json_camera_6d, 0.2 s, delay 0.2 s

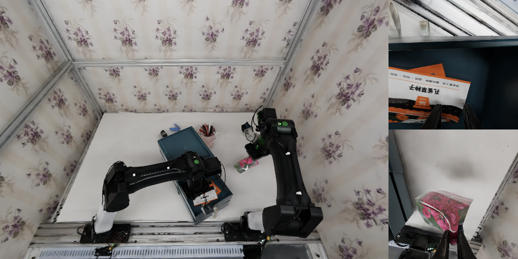R 252 107 726, 2 46 89, 92 -37 17, 8. L 8 287 747, 4 72 69, -88 36 -32, 24. Camera 866, 0 -65 -76
{"right": {"position": [0.252, 0.107, 0.726], "rotation": [-0.402, -0.808, 0.430, 0.915, -0.366, 0.168], "gripper": 0.008}, "left": {"position": [0.008, 0.287, 0.747], "rotation": [0.481, 0.592, -0.646, -0.876, 0.359, -0.323], "gripper": 0.024}}

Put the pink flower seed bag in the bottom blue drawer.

{"right": {"position": [0.252, 0.107, 0.726], "rotation": [-0.401, -0.809, 0.430, 0.916, -0.365, 0.167], "gripper": 0.000}, "left": {"position": [0.007, 0.278, 0.735], "rotation": [0.481, 0.580, -0.658, -0.876, 0.357, -0.326], "gripper": 0.025}}
